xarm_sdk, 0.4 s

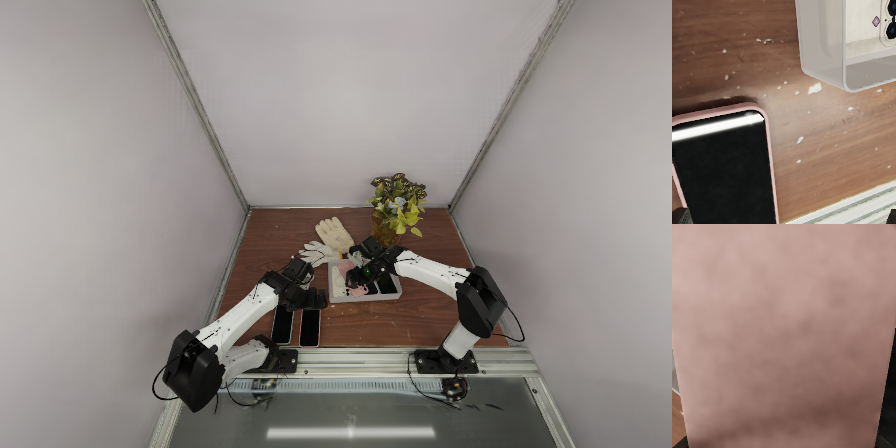R 256 -7 99, 8 44 -90, 46 -81 -36, 74. L 162 153 102, 6 -38 -92, -8 -92 37, 94. Camera -132 59 893, 65 1 -76, 0 -100 -1
right.set_servo_cartesian([256.2, -6.9, 99.2, -158.3, -15.5, 23.7])
right.set_gripper_position(669)
left.set_servo_cartesian([161.9, 152.5, 101.6, 158.0, -5.0, -3.1])
left.set_gripper_position(846)

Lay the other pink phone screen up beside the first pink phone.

right.set_servo_cartesian([251.5, -0.2, 150.0, -134.8, -25.6, 14.6])
right.set_gripper_position(508)
left.set_servo_cartesian([192.4, 120.9, 156.4, 136.0, -15.2, -7.0])
left.set_gripper_position(850)
